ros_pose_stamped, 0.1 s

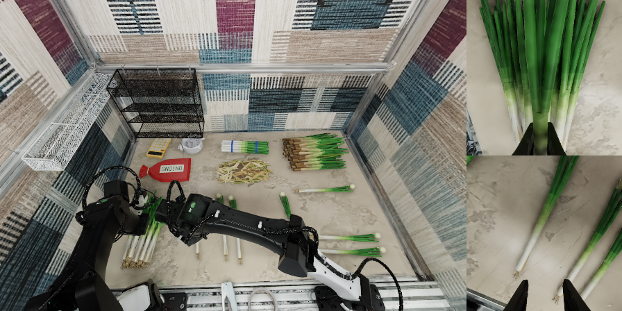R 200 162 104, 23 6 -97, 55 -83 7, 36. L 223 377 86, 17 7 -98, -9 -99 -9, 13. Camera -45 51 798, 63 -1 -78, -4 -100 -1
right_pose: {position: {x: 0.1996, y: 0.1620, z: 0.1038}, orientation: {x: 0.950, y: 0.287, z: 0.119, w: 0.002}}
right_gripper: {position: 0.0360}
left_pose: {position: {x: 0.2226, y: 0.3774, z: 0.0864}, orientation: {x: -0.994, y: 0.048, z: -0.084, w: 0.041}}
left_gripper: {position: 0.0128}

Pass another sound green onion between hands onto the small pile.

right_pose: {position: {x: 0.1883, y: 0.1753, z: 0.0737}, orientation: {x: 0.990, y: 0.100, z: 0.087, w: -0.052}}
right_gripper: {position: 0.0361}
left_pose: {position: {x: 0.2175, y: 0.3789, z: 0.0870}, orientation: {x: -0.995, y: 0.048, z: -0.078, w: 0.048}}
left_gripper: {position: 0.0110}
